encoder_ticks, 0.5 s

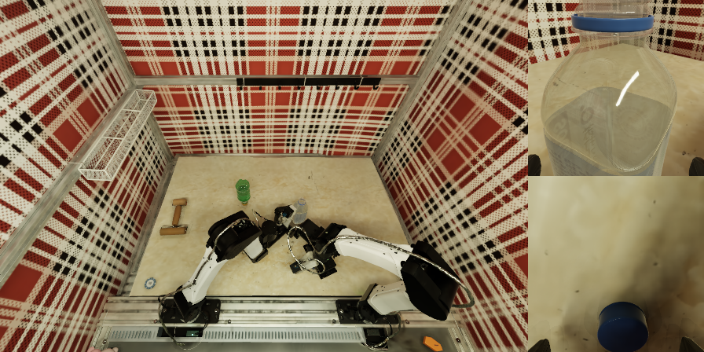R joints 45 83 45 -52 0 -68, 155 -149 31, -1 0 -100, 92 39 -1, 81. L joints -49 132 48 82 -2 1, 347 -90 68, 67 -74 -3, -74 -67 0, 93. Camera -110 53 883, 63 0 -77, 0 -100 0
2561,2998,2559,1457,2051,1269,81,1493,3550,2597,2982,2026,2054,93

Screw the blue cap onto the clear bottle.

2561,3023,2548,1498,2049,1280,81,1494,3578,2637,2960,2027,2054,94
